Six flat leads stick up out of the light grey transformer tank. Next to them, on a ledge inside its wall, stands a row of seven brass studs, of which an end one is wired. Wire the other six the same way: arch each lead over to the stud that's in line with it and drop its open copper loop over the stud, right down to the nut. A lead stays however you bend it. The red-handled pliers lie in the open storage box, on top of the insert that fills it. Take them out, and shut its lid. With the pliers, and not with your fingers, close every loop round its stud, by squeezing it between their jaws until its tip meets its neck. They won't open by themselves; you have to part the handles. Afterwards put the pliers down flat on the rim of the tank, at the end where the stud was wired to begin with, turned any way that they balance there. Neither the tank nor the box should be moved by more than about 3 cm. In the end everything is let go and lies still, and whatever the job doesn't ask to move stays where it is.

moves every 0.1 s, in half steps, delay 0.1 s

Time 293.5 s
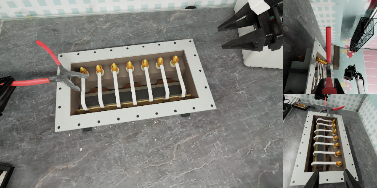C564 R545577322413549500490482598040 L423602309562513577509401510015

L504526494
L504524494
L504524494
L506524495
L506524495
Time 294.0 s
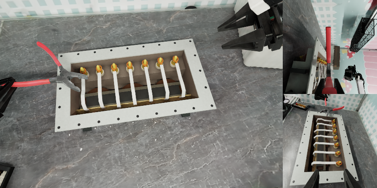C564 R545577322413550500490482598040 L423602309562513578509401510015

L504522496
L502512498
hold
hold
hold
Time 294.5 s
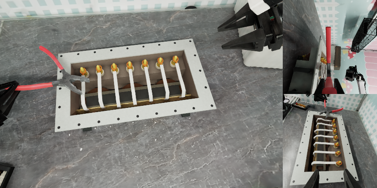C564 R545577322413550500490482598040 L423605308561514578509401510015

hold
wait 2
L502510500502500498490
L502520500504500496490
L500530500506500495490
L500526500506500495490
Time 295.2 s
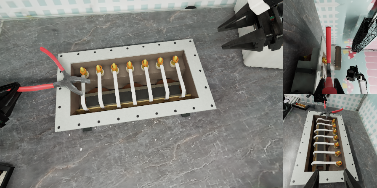C564 R545577322413550500490482598040 L424609308561513578508401510015

L500506502508502497490
L498498502510502497490
L498502500508502497490
L500508498506502497490
L500506496504502496490
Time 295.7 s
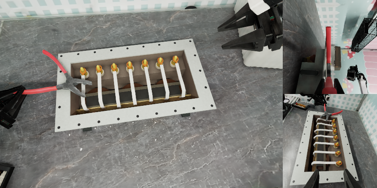C564 R545577322413550500490482598040 L424612309561509579507400505015

L500506496
L500508496501500494490
L498510496501500494490
L498508496499500494490
L498508496497500494490
